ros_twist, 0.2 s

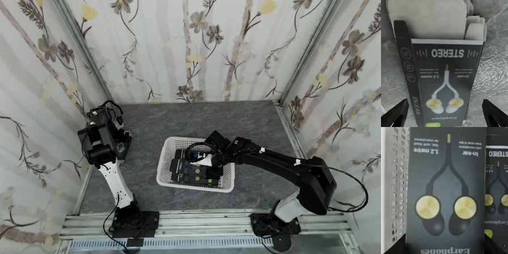R 191 -9 120, 3 42 -91, 100 -8 -1, 71. L 376 473 45, -2 -3 -100, -1 -100 3, 94. Camera -155 44 883, 61 3 -79, 2 -100 -2

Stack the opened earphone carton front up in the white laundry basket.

right_twist: {linear: {x: 0.000, y: 0.000, z: 0.000}, angular: {x: 0.00, y: 0.00, z: 0.00}}
right_gripper: {position: 0.060}
left_twist: {linear: {x: 0.000, y: 0.001, z: 0.000}, angular: {x: 0.00, y: 0.01, z: 0.01}}
left_gripper: {position: 0.095}
